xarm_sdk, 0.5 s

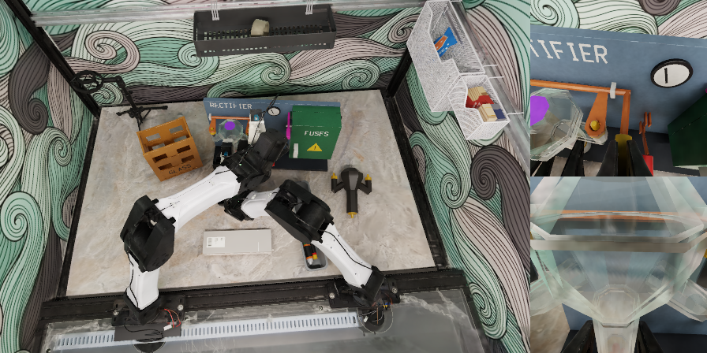R 462 46 109, 99 -12 -6, -12 -99 0, 34. L 434 -37 208, 88 -3 -47, -2 -100 2, 10. Camera -103 -26 992, 46 -2 -89, -7 -100 -1
right.set_servo_cartesian([462.0, 46.4, 109.5, 178.9, -86.4, -5.8])
right.set_gripper_position(303)
left.set_servo_cartesian([434.2, -37.0, 208.4, 177.0, -61.9, 1.8])
left.set_gripper_position(87)

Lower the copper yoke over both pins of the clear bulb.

right.set_servo_cartesian([462.1, 46.3, 110.8, 186.6, -86.4, -13.5])
right.set_gripper_position(437)
left.set_servo_cartesian([432.2, -36.1, 201.6, 180.2, -60.8, -1.1])
left.set_gripper_position(79)
